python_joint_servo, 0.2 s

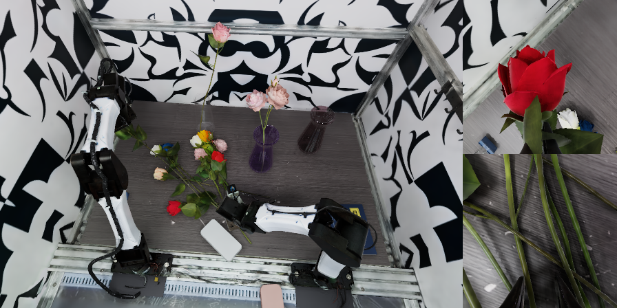R joints 65 98 51 -24 16 39, 187 -7 15, 39 17 -91, 40 -92 0, 29. L joints 13 119 121 -71 -15 -29, 451 448 187, 25 31 -92, 72 -70 -4, 3. Camera -121 -2 928, 54 3 -84, 6 -100 1
right.servo_j([1.140, 1.718, 0.898, -0.421, 0.282, 0.688])
right.gripper.move(0.029)
left.servo_j([0.229, 2.085, 2.104, -1.232, -0.264, -0.511])
left.gripper.move(0.003)

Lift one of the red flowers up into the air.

right.servo_j([1.153, 1.672, 0.907, -0.480, 0.286, 0.701])
right.gripper.move(0.028)
left.servo_j([0.183, 1.901, 2.017, -1.095, -0.255, -0.429])
left.gripper.move(0.000)
